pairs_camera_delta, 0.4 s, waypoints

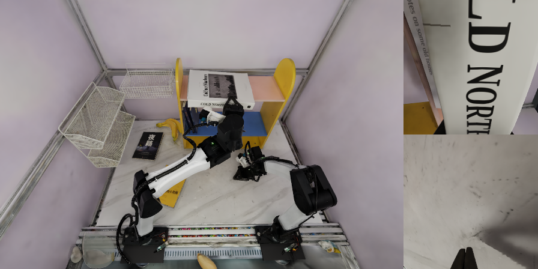R 186 239 916, -57 46 68, 82 24 52, 0. L 108 -120 631, 3 -83 56, 7 -55 -83, 35. Camera 893, 0 -63 -78

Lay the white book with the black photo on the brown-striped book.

R: position x=+0 y=+0 z=-1 rotation rx=+0.1 ry=+0.1 rz=-0.2 | L: position x=+4 y=-45 z=+48 rotation rx=-0.3 ry=+3.1 rz=-0.9 grip=-35
